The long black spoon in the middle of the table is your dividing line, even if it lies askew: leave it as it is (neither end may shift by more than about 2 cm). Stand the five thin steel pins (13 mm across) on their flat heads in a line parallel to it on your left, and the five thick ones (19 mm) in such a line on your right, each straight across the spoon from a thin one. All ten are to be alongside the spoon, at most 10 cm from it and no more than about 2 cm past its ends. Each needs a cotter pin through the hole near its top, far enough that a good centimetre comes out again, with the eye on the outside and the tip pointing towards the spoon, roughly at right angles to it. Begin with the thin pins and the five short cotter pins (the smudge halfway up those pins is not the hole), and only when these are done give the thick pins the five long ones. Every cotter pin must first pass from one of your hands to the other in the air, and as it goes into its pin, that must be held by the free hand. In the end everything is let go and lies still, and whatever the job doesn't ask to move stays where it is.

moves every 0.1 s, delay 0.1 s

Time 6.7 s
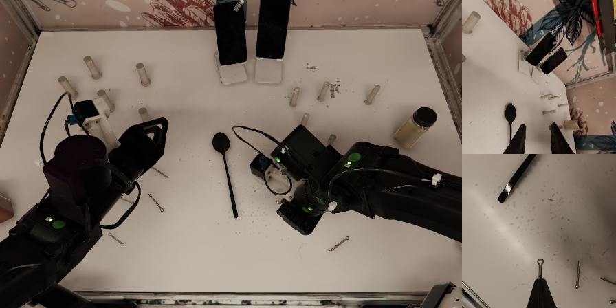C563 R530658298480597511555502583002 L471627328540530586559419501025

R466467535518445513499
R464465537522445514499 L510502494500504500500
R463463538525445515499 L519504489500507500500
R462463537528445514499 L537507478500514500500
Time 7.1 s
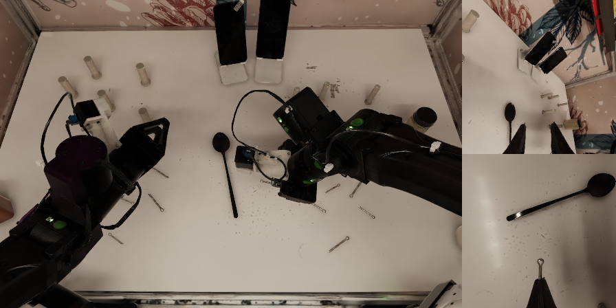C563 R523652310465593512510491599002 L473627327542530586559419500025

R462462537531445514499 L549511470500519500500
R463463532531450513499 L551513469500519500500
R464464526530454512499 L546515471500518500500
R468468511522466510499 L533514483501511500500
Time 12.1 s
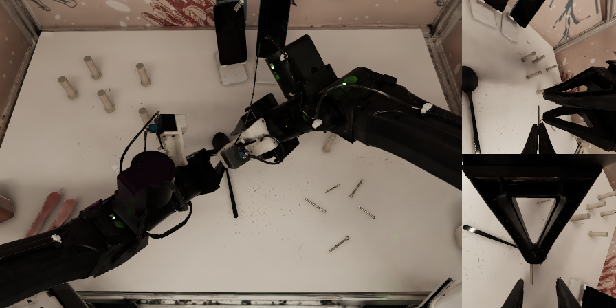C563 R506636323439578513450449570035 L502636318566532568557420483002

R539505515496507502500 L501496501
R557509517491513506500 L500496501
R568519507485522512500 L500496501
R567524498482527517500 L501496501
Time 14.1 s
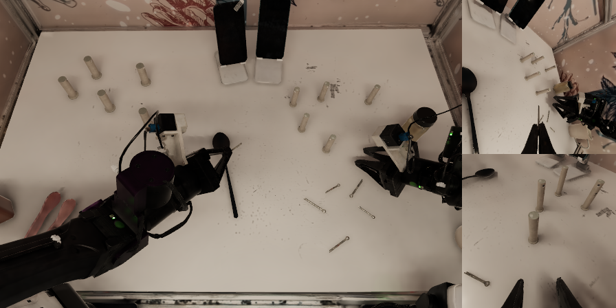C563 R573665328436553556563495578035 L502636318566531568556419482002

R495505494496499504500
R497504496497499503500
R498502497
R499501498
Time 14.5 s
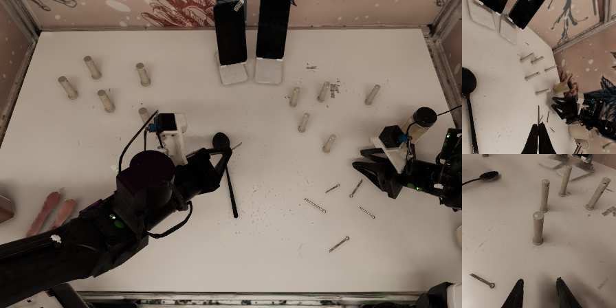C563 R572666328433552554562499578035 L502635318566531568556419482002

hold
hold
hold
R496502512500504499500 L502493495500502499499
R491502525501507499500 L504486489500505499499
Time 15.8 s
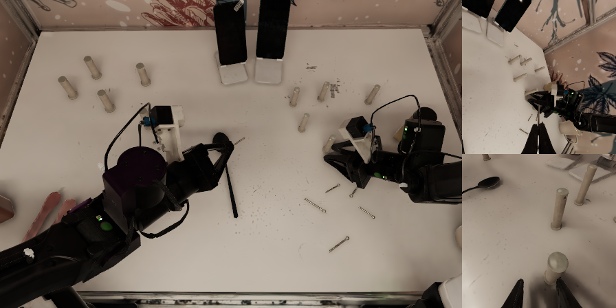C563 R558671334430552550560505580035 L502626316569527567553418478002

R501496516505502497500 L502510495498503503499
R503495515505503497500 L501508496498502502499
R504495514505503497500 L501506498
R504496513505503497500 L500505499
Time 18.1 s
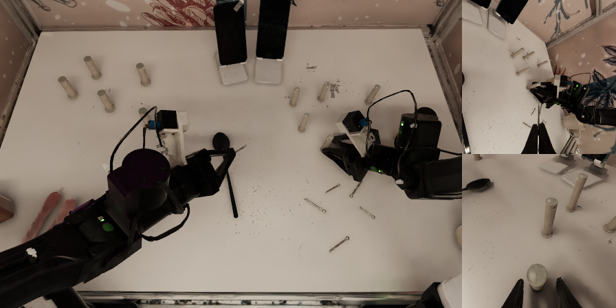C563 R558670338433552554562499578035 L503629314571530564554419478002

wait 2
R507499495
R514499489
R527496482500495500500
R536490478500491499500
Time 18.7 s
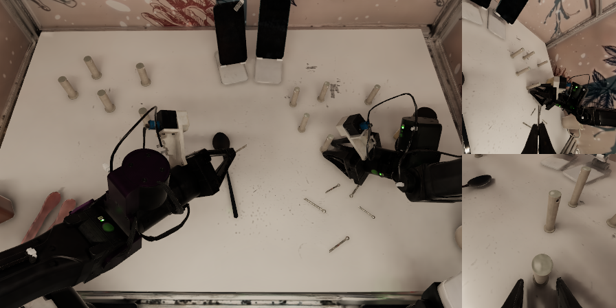C563 R560671336433553553562501578035 L503629314571530564554419478002

R532483481502485500500
R521480485502481501500
R508483487502481502500
R501487484500483503500
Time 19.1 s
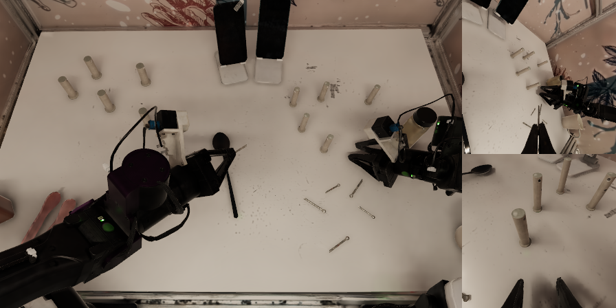C563 R572668334432554549557498582035 L503629314571530564554419478002

R497494482498488504500
R496496485497492505500
R497496490498496504500
R498495495499497504500
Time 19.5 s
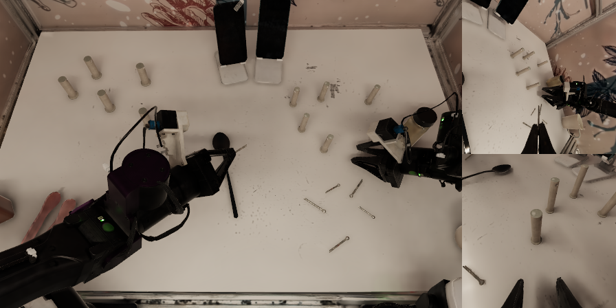C563 R572667331426554541548498588035 L503629314571530564554419478002

R499494498500498504500
R499494498500498504500
R500494499500499503500
R500496499
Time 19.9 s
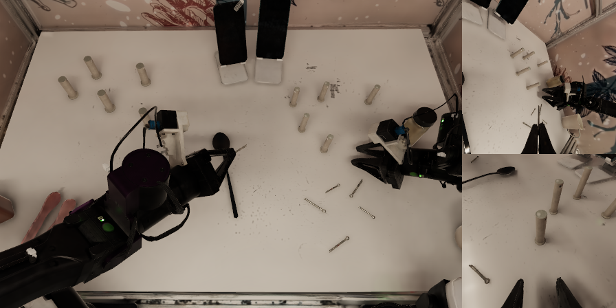C563 R571666330425553540546499589035 L503629314571530564554419478002

R499498499
hold
hold
hold
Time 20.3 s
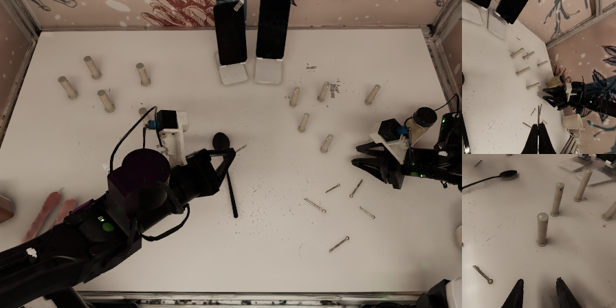C563 R571666330424551539546500589035 L503629314571530564554419478002

R494502512501503499500
R488504523502506498500
R479506527502505499500
R472510524501504499500
R474512517499503499500
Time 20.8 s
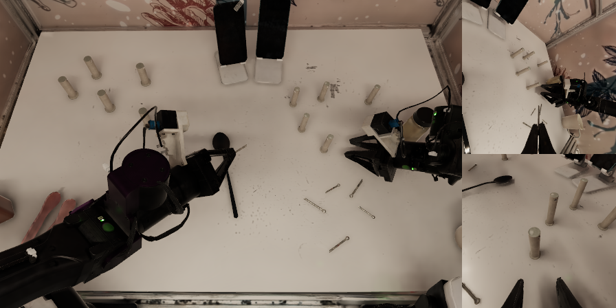C563 R566666335423550541546499589035 L503629314571530564554419478002

R478511512499503498500
R485509508499503498500
R488509506499503498500
R492509504499503497500
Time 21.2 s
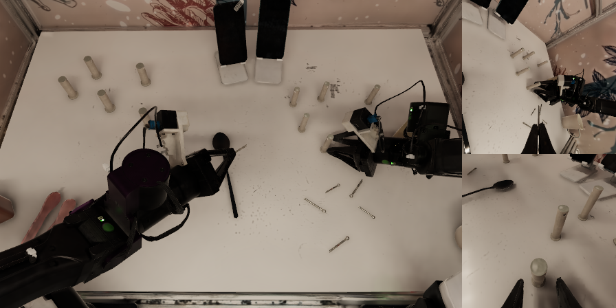C563 R559667338422549539545500589035 L503629314571530564554419478002

R494509503499502497500
R497508502499502497500
R499508502500502497500
R500507502500503497500
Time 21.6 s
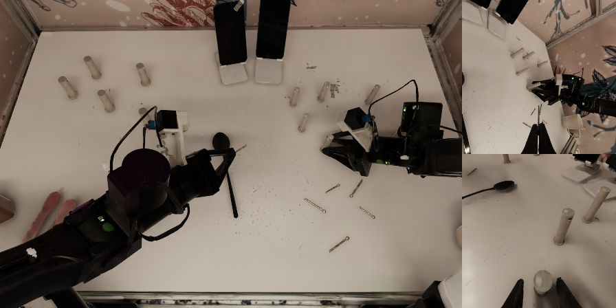C563 R556668338422549538544501590035 L503629314571530564554419478002

R501506503500503497500
R501506502500502497500
R501507501500502497500
R500506501500502498500
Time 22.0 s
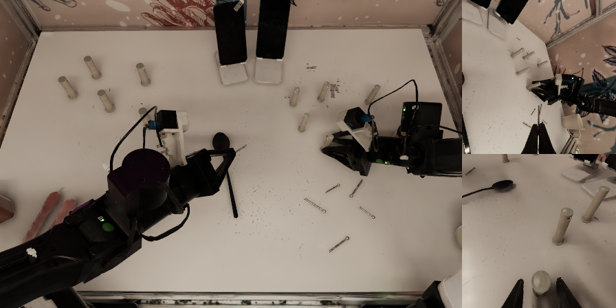C563 R557668338423550539545500589035 L503629314571530564554419478002

R500505500
R500503500
hold
hold
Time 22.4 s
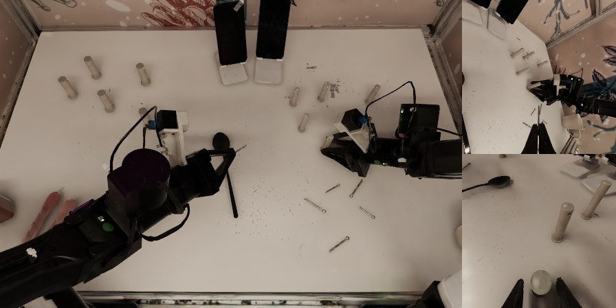C563 R557670338424551540546499589035 L503629314571530564554419478002

hold
hold
hold
R500500499499500500465
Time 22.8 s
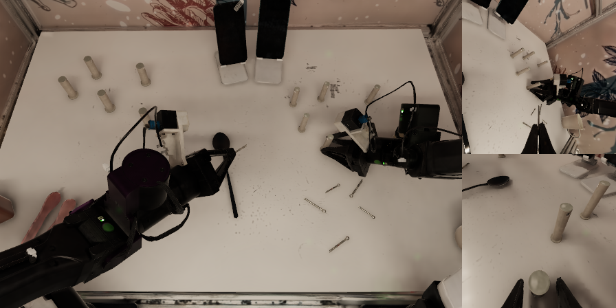C563 R557670339424551540547499589035 L503629314571530564554419478002

R500500499500500500465
R500500499500500500486
R500500499500500500488
R500500499499500500488
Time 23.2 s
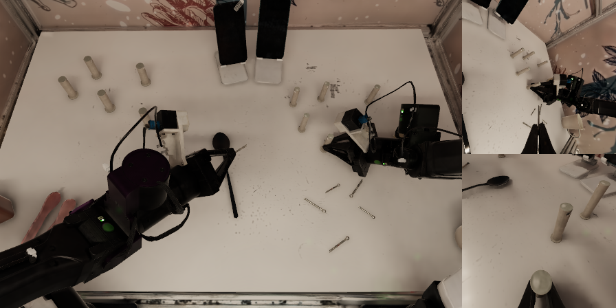C563 R557670339424551540547499588013 L503629314571530564554419478002

R500500499499500500488
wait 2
R500489499
R500478499
R489458496500498500490
R479439497502497500490
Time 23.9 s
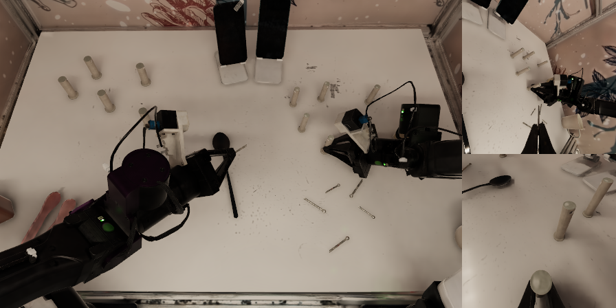C563 R556669337424553539547502588013 L503629314571530564554419478002

R456436493504494500490 L501500499
R440443488503493500490 L501500498
R432457483500493501490 L501500498
R433463484499495501490 L502500497
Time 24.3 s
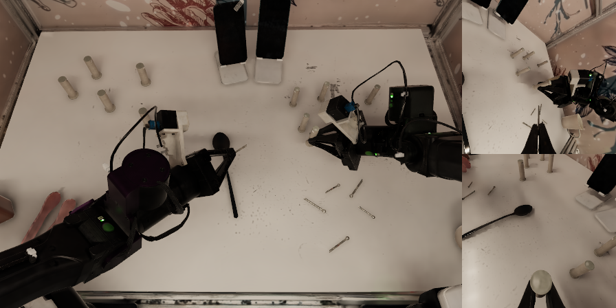C563 R541652332421552532537499593013 L503629314571530564554419478002

R446465491501499501490 L502500497
R455464495503501502490 L502500498
R466469496504503502490
R472473496505504502490
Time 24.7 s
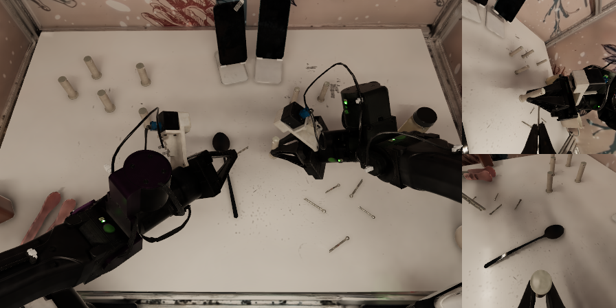C563 R522647324419554523530504595013 L504629313571530563554419478002

R477476498506504503490 L500500499
R481477499507504504490
R489479504507504504490
R494481507507504504490
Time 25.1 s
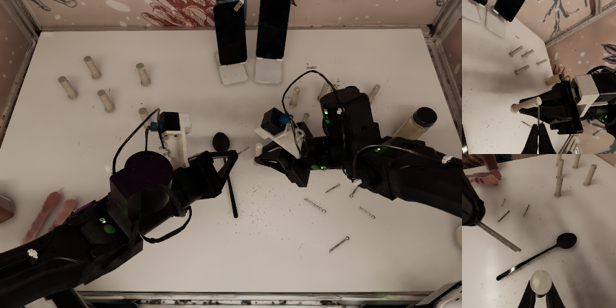C563 R515646319420555523530505595013 L504629313571530564554419478002

R497481510507503504490
R498481509508502504490
R497481508508502504490
R497481508508501504490
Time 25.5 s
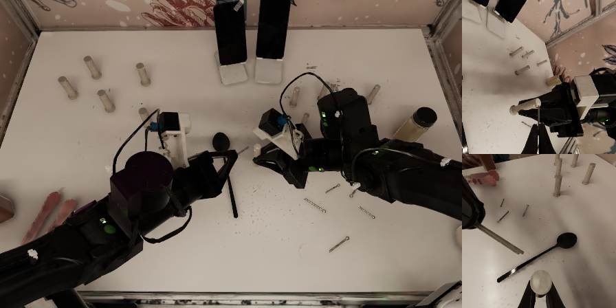C563 R515646320421556524532505595013 L504629313571530564554419478002

R497482507507501504490
R497488505505500503490
R498494503
R499498501
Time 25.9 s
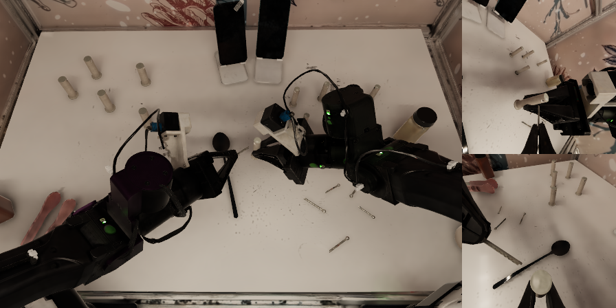C563 R514642321419551528533500594013 L504629313571530564554419478002

hold
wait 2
L503498501
R500500500 L505497503
L505497504
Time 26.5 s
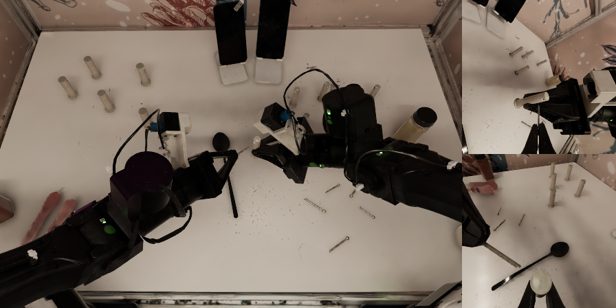C563 R514641322419551529533499594013 L504629313571530564554419478002

L504497505
L504499505
L504501504
L504501504
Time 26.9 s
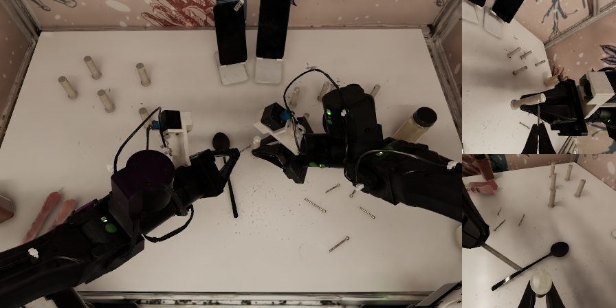C563 R514641322419551529533499594013 L505628313571529564554419478002

L503500504
L503499504
L503499504
L503499505
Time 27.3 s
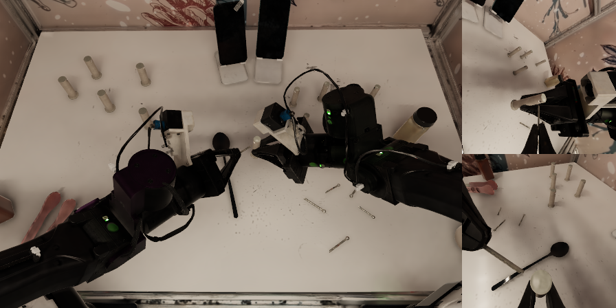C563 R514641322419551529533499594013 L506628314571530564554419478002

L502500504
L502500503
hold
L500499502
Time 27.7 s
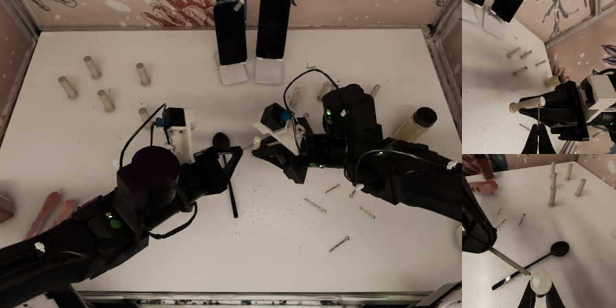C563 R514641321419551529533500594013 L506628315571530564554419478002

L500498501
L500498501
L500498501
hold
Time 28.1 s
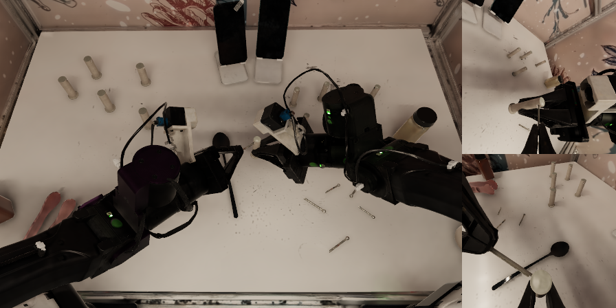C563 R514641322419551529533500594013 L507628315571530564554419478002

L501499501
hold
L501500502
L502501502
L502501502
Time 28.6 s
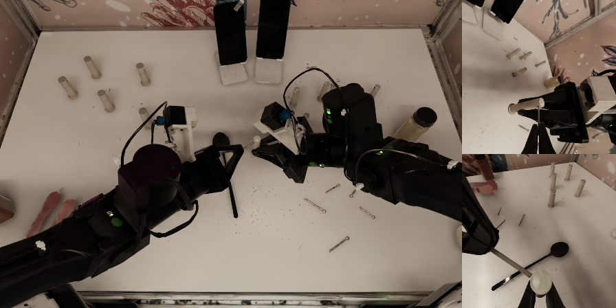C563 R514641322419551529533499594013 L507628315571530564554419478002

hold
hold
hold
L501502500503500497499
L501504500506500494499
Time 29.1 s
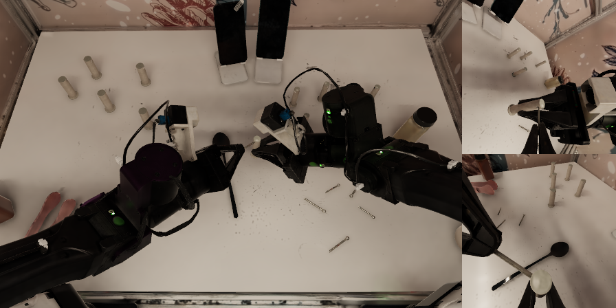C563 R514641322419551529533499594013 L507628316571530564554419478002

L500505500509500491499
L499505500511501488499
R498500498 L500504500512501487499
R498499499 L501503499512501487499
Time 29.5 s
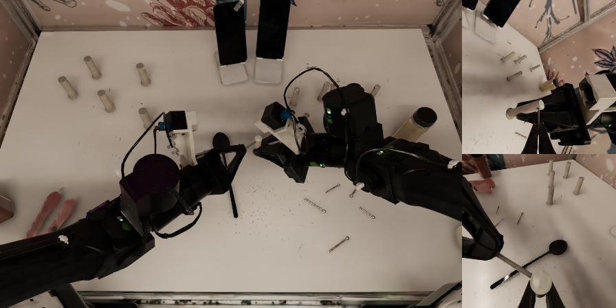C563 R515642322420552530535500594013 L508630316573519566547417472002

R497498498 L500501500511501488499
R496497498 L500501500510501489499
R497498498 L500500501508501492499
R498498500 L501500501506501494499
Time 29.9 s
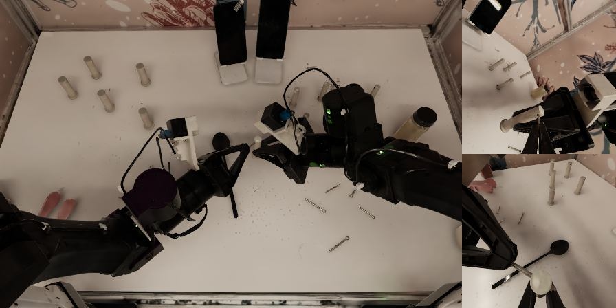C563 R514642321419552529534500594013 L510631318574504567537415463002

R500499502 L501499501503501497499
R501500502 L503500502
R501501502 L504501503
R502502501 L503502502
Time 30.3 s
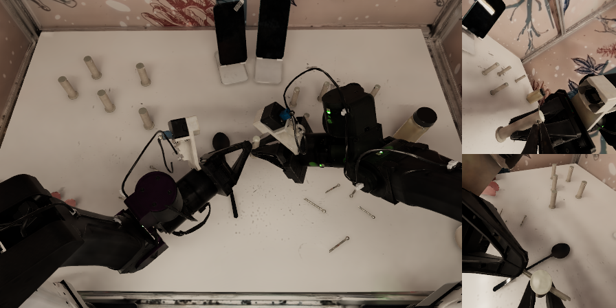C563 R513641321418550528532500595013 L511630319574498567534415460002

R502503501 L502504501
R502504501 L500504499
R502504501 L500504499
R502503501 L500504499
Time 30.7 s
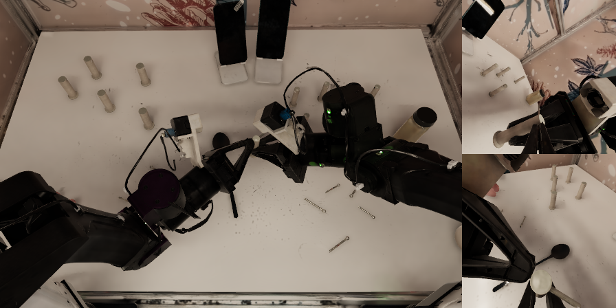C563 R513640321418550528532500595013 L512630320574497567534415460002

R502503501 L500504499
R502503501 L500503499
R502503501 L500503499
R502503501 L500503498
R502503500 L500503498
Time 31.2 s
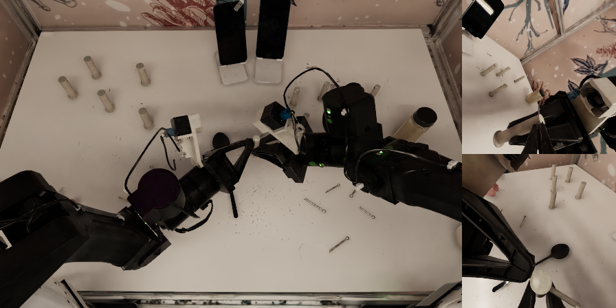C563 R513640322418550528532499595013 L512630320574497567533415459002

R502503500 L500503498
R501502500 L500503499
R501502500 L500503499
L500503499
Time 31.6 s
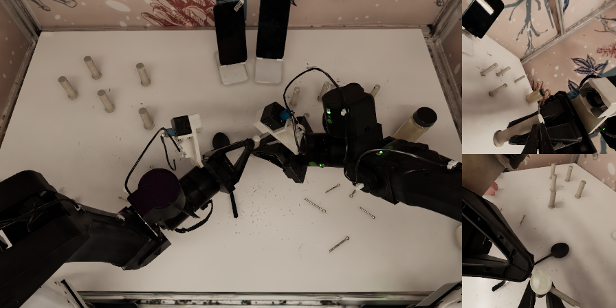C563 R514641322419551529533499594013 L512630320575498567534415459002

L499502499
L499502499
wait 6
L500500500500500500524
L500500500500500500524
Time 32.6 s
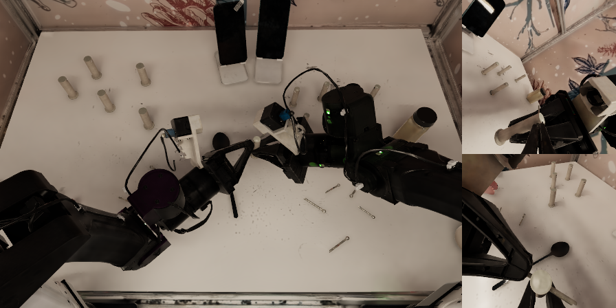C563 R514641322419551528533500594013 L512631319575498566534415460005

L500499500500500500517
hold
hold
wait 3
L497499499
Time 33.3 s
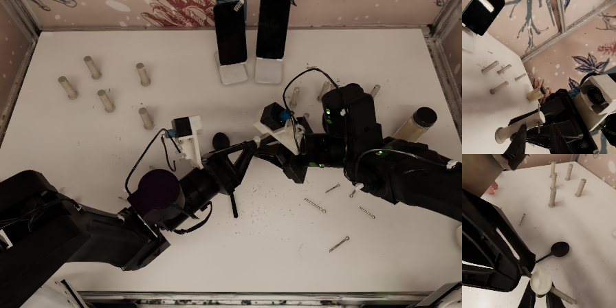C563 R514641322419551528533500594013 L512631319575499566534415460024

L495498496
L484498490500498500500
L474496485
R497500502499501501490 L454491498497490503500
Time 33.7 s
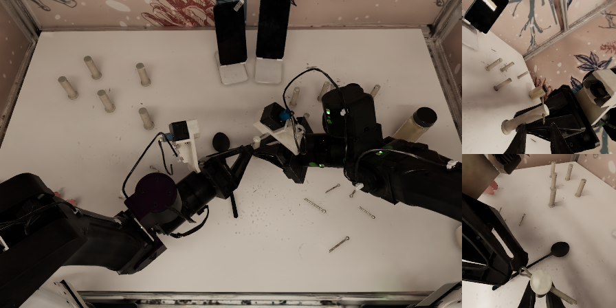C563 R514641322419551528533500594013 L509633317575501566535415461024

R494502503497502503490 L439489513494483506500
R488505507496504504490 L426489526489476509500
R482507510495506504490 L419502530483473513500
R472508514495509505490 L424520528476474515500
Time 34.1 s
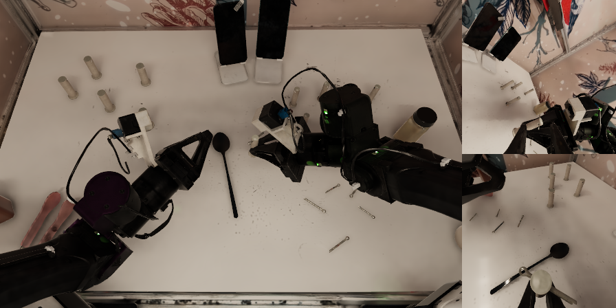C563 R512643323419550529535502594013 L489622321561500579542415468024

R466507520495512506490 L431525527474475514500
R460504527498516506490 L450524518477482511500
R457500533501518505490 L463520511482487508500
R456498536503520505490 L481513504488493505500
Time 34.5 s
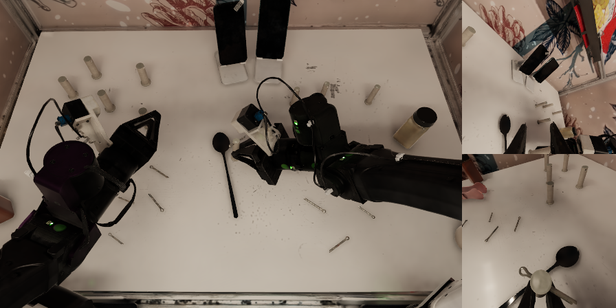C563 R503651326421552532543509590013 L467625330538522590556417497024

R457498537503521505490 L491505502494496503500
R459501537503522505490 L497497501
R461503536502523504490 L498492503
R463505534503522504490 L499489504
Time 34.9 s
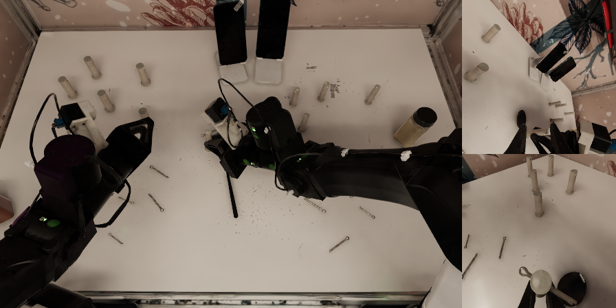C563 R489655334427551545556508582013 L464630330534532588559420507024

R466506532503521503490 L500487504503499499500
R473509528504519501490 L500488503503499499500
R479512525504517499490 L500492502
R486513519504513498490 L500496501
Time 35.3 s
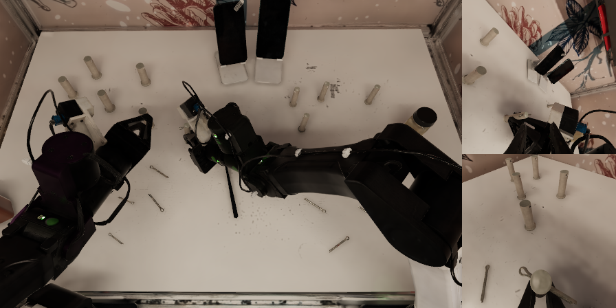C563 R478661341435550557569506573013 L464628330533531589559419506024

R491514515503510497490
R495513511503508497490
R496512508502506497490
R497509506502504499490
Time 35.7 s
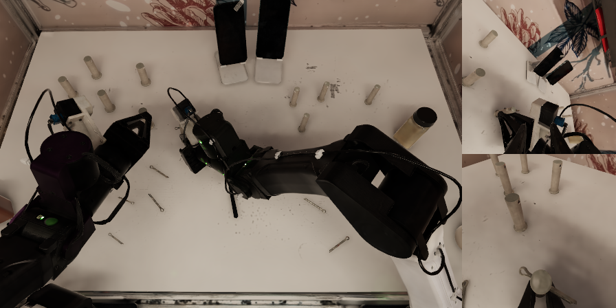C563 R476667344442552563574501567013 L464627331532530590559419506024

R496506504502503500490
R496502504502502501490
R495499504502502501490
R495499503
